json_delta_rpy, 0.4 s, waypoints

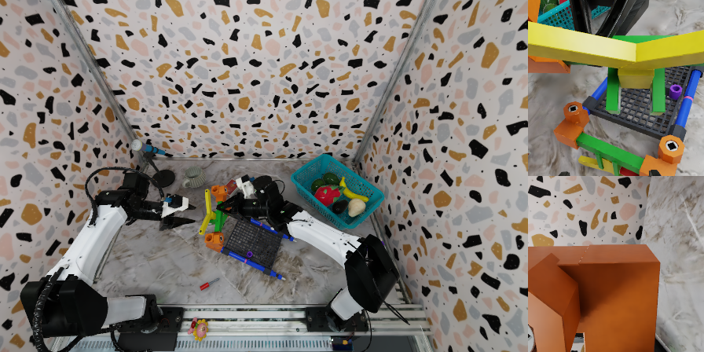R 280 76 259, 18 93 -31, 13 -34 -93, 16. L 260 173 251, 18 -85 -50, -98 -9 -20, 43. Camera -114 -55 889, 64 -1 -76, 0 -100 1

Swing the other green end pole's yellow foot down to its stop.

{"right": {"position": {"x": -8.1, "y": -19.6, "z": 36.0}, "rotation": {"roll": -3.5, "pitch": 1.7, "yaw": -7.0}, "grip": 0.01}, "left": {"position": {"x": -4.4, "y": 13.5, "z": 40.1}, "rotation": {"roll": 10.8, "pitch": 19.6, "yaw": 23.2}, "grip": 0.30}}
